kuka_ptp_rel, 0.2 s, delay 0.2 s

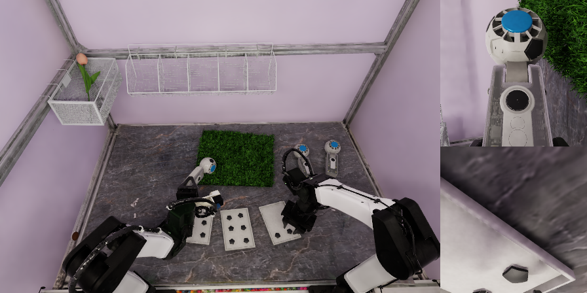R joints 24 90 52 -55 -11 58, 209 -178 32, -12 16 -98, -58 -81 -6, 32. L joints -36 86 17 54 -31 81, 343 165 115, 97 -6 -22, -22 -2 -98, 46. Camera -120 67 878, 64 -1 -77, -2 -100 -1

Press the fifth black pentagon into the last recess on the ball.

R: PTP_REL {A1 0.02, A2 0.04, A3 -0.02, A4 0.06, A5 0.01, A6 0.02}
R: GRIP(31.7)
L: GRIP(0.4)
